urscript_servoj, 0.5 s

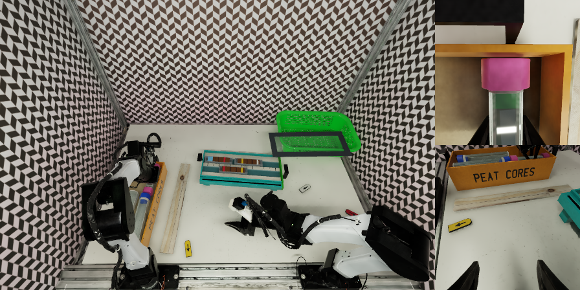R joints 55 80 24 29 -15 -9, 176 27 112, 28 85 -44, 95 -30 2, 56. L joints 11 96 59 -31 6 13, 365 355 63, 37 -3 -93, -7 -100 0, 30. Camera -129 80 883, 63 -1 -77, -1 -100 1
servoj([0.9588, 1.3961, 0.4237, 0.5066, -0.2574, -0.1607]) # right
rq_move(102) # right
servoj([0.1839, 1.6755, 1.0221, -0.5347, 0.1079, 0.2211]) # left
rq_move(173) # left

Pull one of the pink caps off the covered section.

servoj([1.3622, 1.6264, 0.4309, 0.9454, 0.4503, 0.1030]) # right
rq_move(101) # right
servoj([0.1452, 1.5614, 1.1430, -0.7570, 0.0709, 0.1324]) # left
rq_move(207) # left
